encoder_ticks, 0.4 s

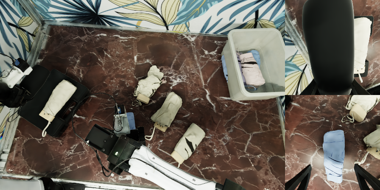R joints 67 116 92 -53 20 52, 227 73 86, 38 6 -92, 21 -98 2, 93. L joints 29 97 85 -67 15 52, 326 438 147, 26 -14 -96, -42 -91 2, 46. Camera 149 4 764, 32 3 -95, 9 -100 0
2805,3366,3092,1447,2279,2639,93,2383,3155,3011,1285,2223,2645,46

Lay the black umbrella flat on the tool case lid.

2785,3376,3071,1487,2271,2626,84,2383,3162,2963,1341,2221,2649,39
